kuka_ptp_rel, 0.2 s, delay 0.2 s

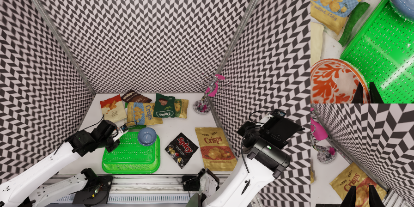R joints -48 50 75 -60 -2 -1, 171 -483 345, 56 -58 -59, -72 -70 0, 18. L joints -39 59 51 -58 -7 15, 197 176 161, 39 -17 -91, -75 -63 -20, 9. Camera -45 -55 793, 64 1 -77, 0 -100 -1

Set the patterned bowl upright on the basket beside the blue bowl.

R: GRIP(18.8)
L: PTP_REL {A1 -0.43, A2 -0.06, A3 -1.01, A4 0.99, A5 -0.41, A6 -0.16}
L: GRIP(2.0)
